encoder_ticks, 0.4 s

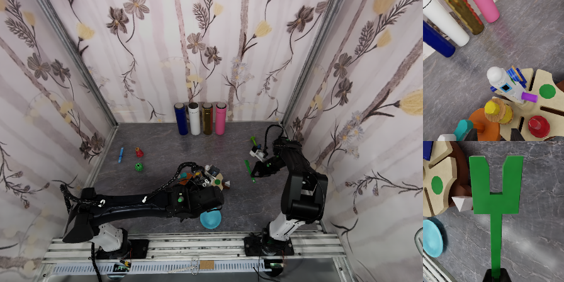R joints -12 94 69 -71 -33 -34, 276 -269 121, 3 55 -84, 35 -79 -50, 5. L joints -77 92 74 -43 -53 -23, 213 -28 212, 85 -13 -51, -39 -81 -45, 27. Camera -141 -59 877, 64 -1 -77, -2 -100 0
1908,3116,2832,1241,1677,1660,5,1176,3092,2893,1564,1446,1783,27

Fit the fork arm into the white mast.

1935,3105,2838,1224,1622,1607,0,1172,3069,2877,1560,1436,1868,28
